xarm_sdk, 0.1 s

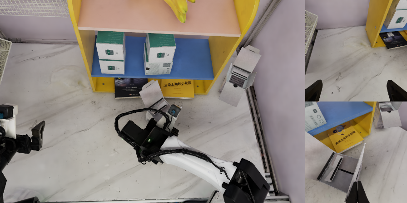R 289 -141 159, 70 -43 -56, -55 -83 -5, 0. L 257 304 243, 87 -14 -48, -16 -99 0, 94. Camera -4 -15 950, 42 -8 -90, -3 -100 8
right.set_servo_cartesian([289.0, -141.1, 159.1, -175.2, -55.6, -37.3])
right.set_gripper_position(0)
left.set_servo_cartesian([257.3, 304.0, 243.4, -179.6, -61.4, -9.8])
left.set_gripper_position(848)

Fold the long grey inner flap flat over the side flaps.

right.set_servo_cartesian([313.9, -133.6, 156.8, -181.0, -56.0, -32.0])
right.set_gripper_position(121)
left.set_servo_cartesian([257.3, 303.8, 243.6, -179.5, -61.5, -9.9])
left.set_gripper_position(850)
